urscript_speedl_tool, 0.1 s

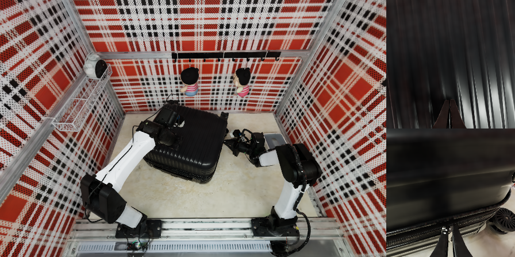R 181 776 537, -80 28 54, 56 0 83, 8. L -85 646 444, 24 89 39, 89 -5 -45, 0. Camera 878, -1 77 64, 100 1 0

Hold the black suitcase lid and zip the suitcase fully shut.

speedl(in_tool([0.013, 0.042, 0.012, 0.18, -0.19, -0.06]), a=5) # right
rq_move(255) # right
speedl(in_tool([0.000, 0.000, 0.000, 0.00, 0.00, 0.00]), a=5) # left
rq_move(253) # left
